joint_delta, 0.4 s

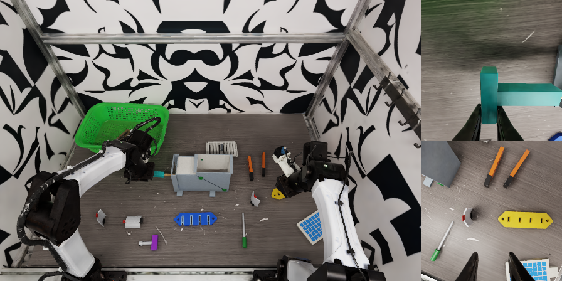R joints -10 69 63 -64 -14 -32, 261 -307 175, 38 17 -91, 42 -91 0, 32. L joints -20 103 74 -48 -3 -15, 347 185 68, 19 -1 -98, -8 -100 0, 15. Camera -108 -57 884, 62 -1 -79, -1 -100 1

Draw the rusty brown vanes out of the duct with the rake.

R500500500500500500501 L462520522493486449485
